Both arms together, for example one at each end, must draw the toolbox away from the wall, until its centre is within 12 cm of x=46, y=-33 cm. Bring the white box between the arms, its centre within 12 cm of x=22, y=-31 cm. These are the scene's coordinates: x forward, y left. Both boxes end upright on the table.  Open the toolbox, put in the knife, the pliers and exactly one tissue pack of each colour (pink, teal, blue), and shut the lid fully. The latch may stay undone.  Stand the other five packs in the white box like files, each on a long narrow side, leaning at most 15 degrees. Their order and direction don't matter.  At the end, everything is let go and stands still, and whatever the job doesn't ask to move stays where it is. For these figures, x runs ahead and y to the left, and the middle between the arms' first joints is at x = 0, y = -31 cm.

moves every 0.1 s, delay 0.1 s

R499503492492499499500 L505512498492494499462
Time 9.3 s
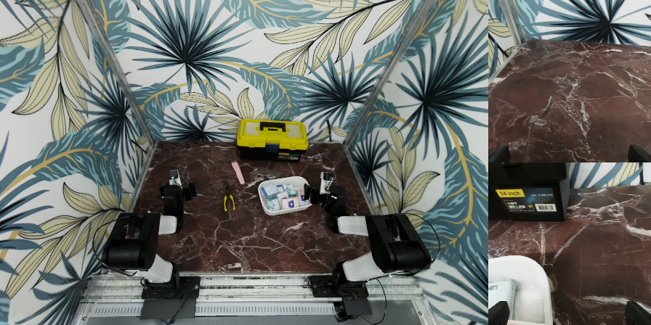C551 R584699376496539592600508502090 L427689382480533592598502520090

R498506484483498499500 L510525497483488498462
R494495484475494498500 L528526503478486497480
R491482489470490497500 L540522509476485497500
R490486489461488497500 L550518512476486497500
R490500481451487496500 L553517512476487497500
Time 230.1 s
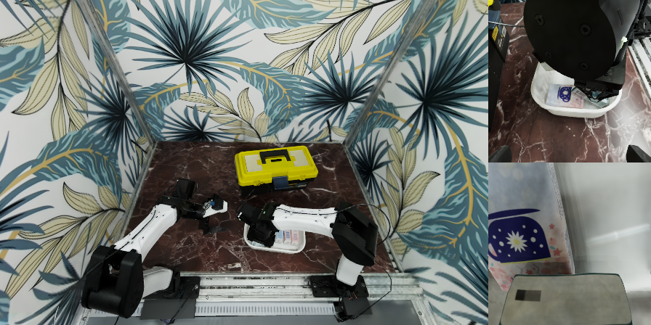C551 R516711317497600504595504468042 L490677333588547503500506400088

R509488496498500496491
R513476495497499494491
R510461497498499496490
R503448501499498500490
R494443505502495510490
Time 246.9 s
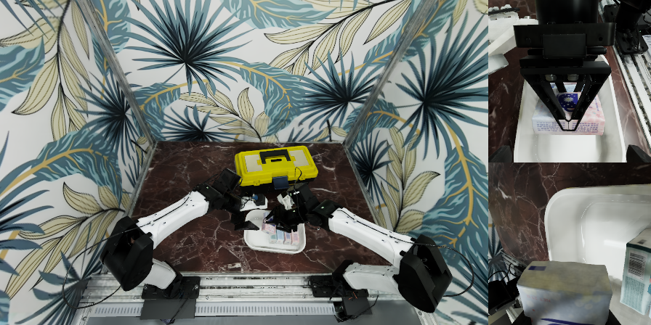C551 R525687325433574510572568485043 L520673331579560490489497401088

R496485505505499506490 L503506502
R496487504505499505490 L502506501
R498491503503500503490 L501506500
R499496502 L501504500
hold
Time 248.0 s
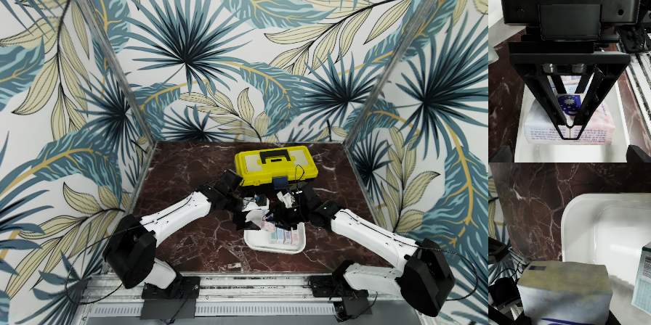C551 R524683326429569512569572489042 L523676332579561491489499401088

L519515496500502500500
L510508496
L505502499
L501499502
hold
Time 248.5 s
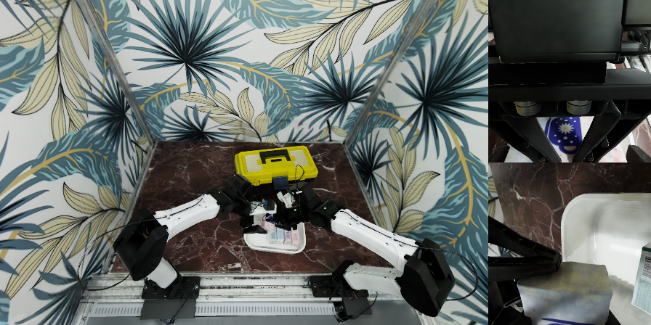C551 R524683326429569512569572489042 L528680331578561489487498401088

L500499501501499499462
L500500501501499499462
L500500500500500500480
L499499500500500500487
L499499500500500500487
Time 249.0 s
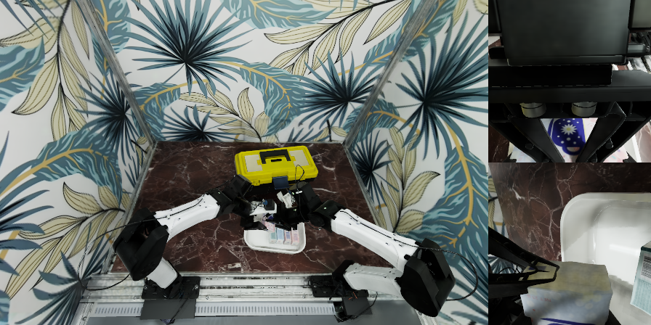C551 R524684326429570512569572489042 L529680331579561490488499401064

L499499500500500500487
hold
hold
R500499501500500500519
R500499501500500500519
R500499501500500500513
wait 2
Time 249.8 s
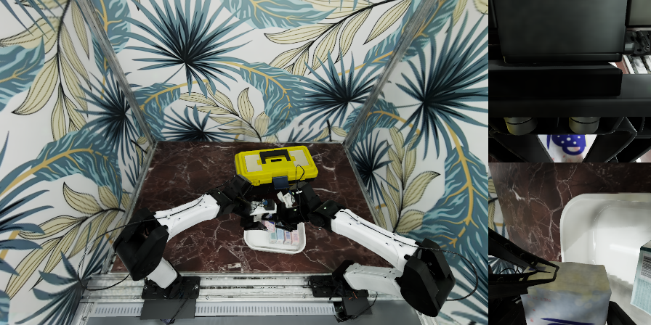C551 R524683326429570512569572488060 L529680331579561489488499401064

hold
R514496490498497497500
R529493480496494493500
R553493478497493482500
R571495477498492471500
R582505484501493459500
R587513489503492450500
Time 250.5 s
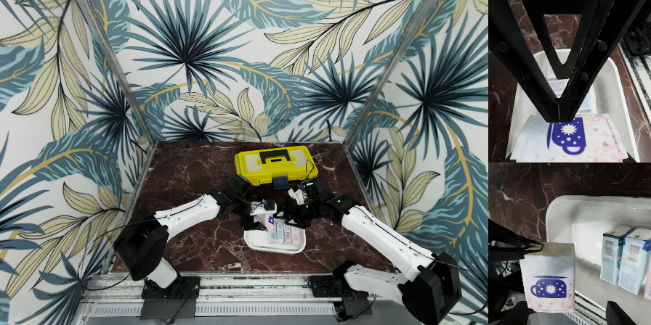C551 R540678326443581513581558490060 L529681331579561489488498401064

R585514494505492448500 L490510498500498513490
R583512500505493449500 L479522497499495527490
R572510500504495456500 L472523497501494539490
R561507500503496463500 L471522497502495546490
R542506497501498475500 L474522497502495548490
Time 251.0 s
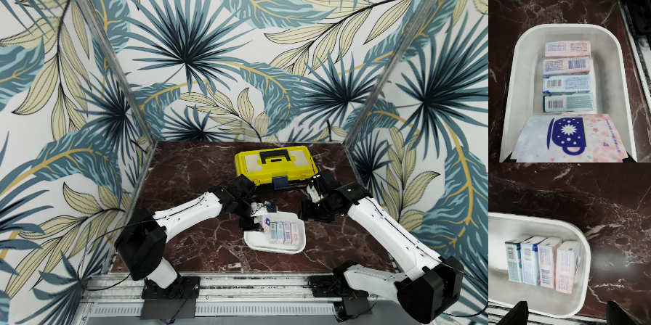C551 R562681328485597519599515497060 L526683330564576493491498400064

R527504497500499484500 L475522497502495548490
R516503496499499490500 L481518497502496540490
R511503495498499493500 L488513499502496532490
R509503494498499494500 L496509500501497521490
R509503493497499495500 L504507501501499512490
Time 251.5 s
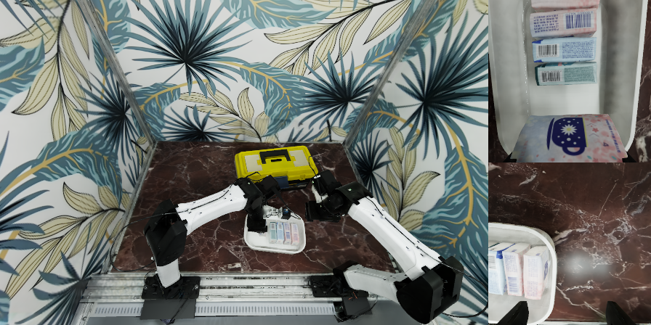C551 R569681329498598522600502498060 L526688330525597498492500400064

R508503493497499495500 L502507500500499508490
R507503494497499496500 L499507500499499506490
R505502496498500497500 L498507500499498505490
R503502497 L498508500499498505490
R501501498 L499508501499498504490
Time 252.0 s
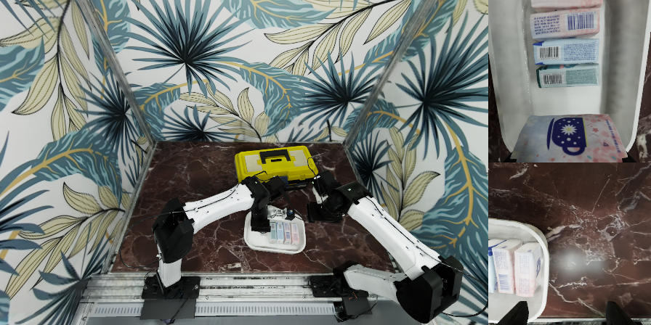C551 R571682328502598520600498499060 L527688330522598499491501400064

L499507501499499504490
L499506500499499503490
L499503500
hold
hold
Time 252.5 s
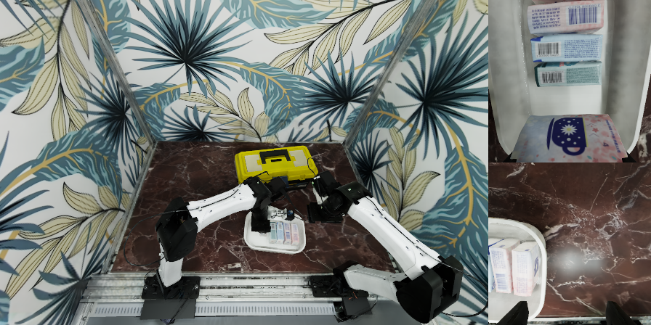C551 R571682327503598519600497499060 L526690330519598498492500400064

hold
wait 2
L510513504502501498490
L520524508503502496490
L518538507503502496490
L512546505503501496490
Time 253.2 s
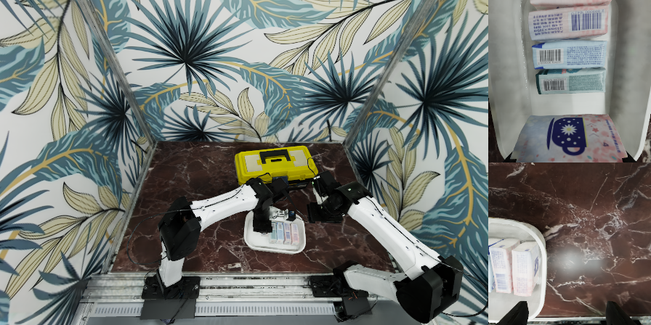C551 R571682327503598519600497499060 L529693331520598499492501400064

L504543502501500498490
L504534501501500499490
L505524500501500499490
L502519497500500501490
L499513497
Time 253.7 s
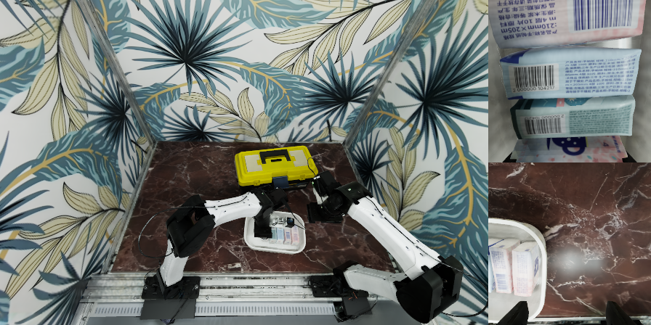C551 R571682327503598519600497498060 L530707330518598498491500400064

L498509498
L498506499500500500525
L498506499500500500525
L497506499500500500517
L497506499
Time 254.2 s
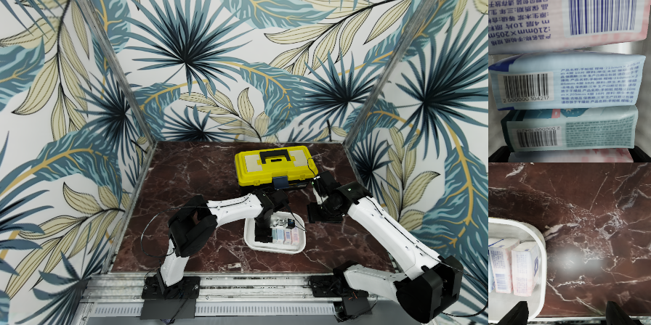C551 R571682327503598519600497498060 L530709330518598498491500400087

L497504499
hold
L493488497498500502500
L486475493497500505500
L486458493497501504500
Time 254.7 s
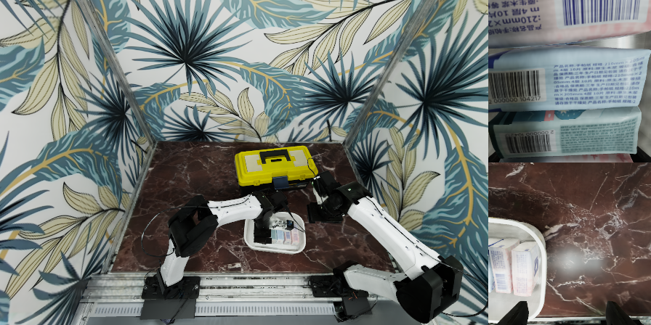C551 R571682327503598519600497498060 L529710329516599497491499400087

L488443496498502502500
L479439499500503499500
L467443500501505497500
L447454498500505498500
L435464499499504499500
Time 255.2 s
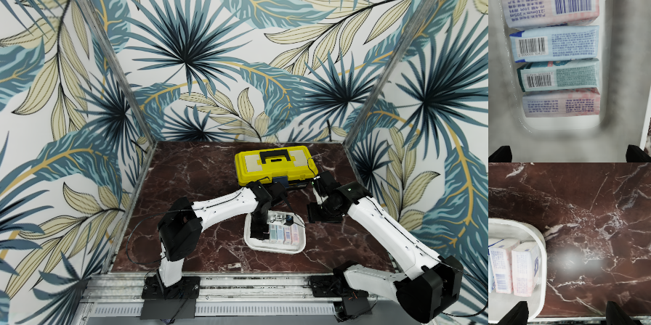C551 R571682327503598519600497498060 L524694329516599498489500401087

L437473498498503500500
L446478497498502500500
L464483498499501498500
L476487499499499498500
L487490498
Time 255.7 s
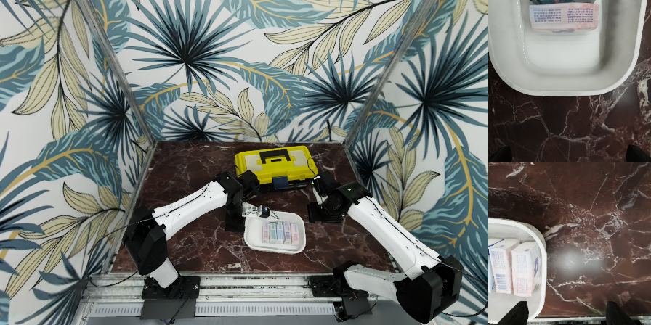C551 R571682327503598519600497498060 L503685331517599499491501400087

L494492497
L496493495
L496493495
L496493496
L496493496
L497494496
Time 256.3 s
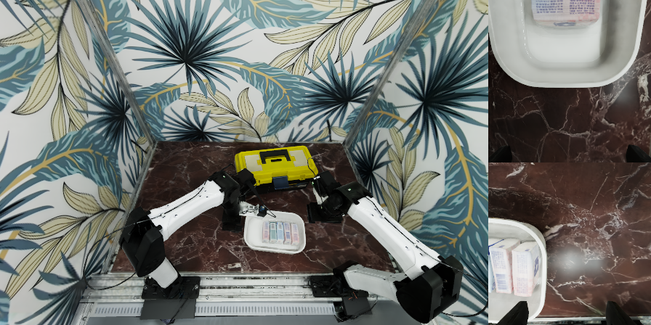C551 R571682327503598519600498498060 L501684332517599499491500400087

L499495497
L500497498
hold
hold
hold
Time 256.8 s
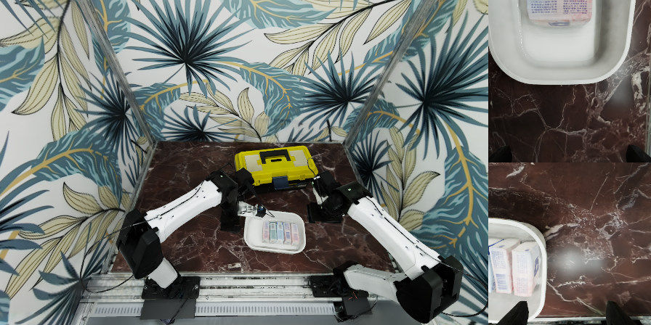C551 R571682327503598519600498498060 L501683330518598498491499400087

hold
hold
hold
hold
hold
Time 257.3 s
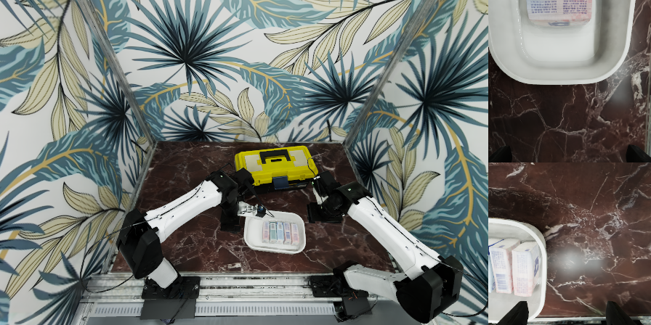C551 R571682327503598519600498498060 L501683330518598498491499400087

hold
hold
hold
hold
hold
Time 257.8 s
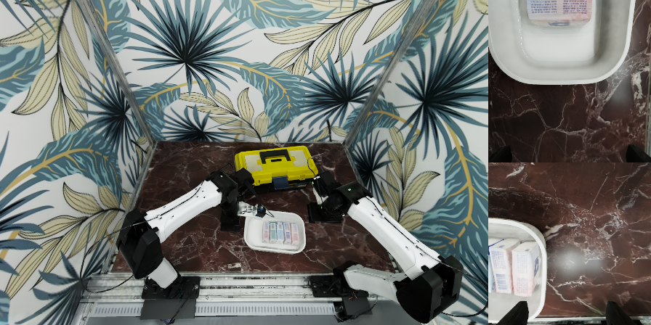C551 R571682327503598519600498498060 L501683330518598498491499400087

done
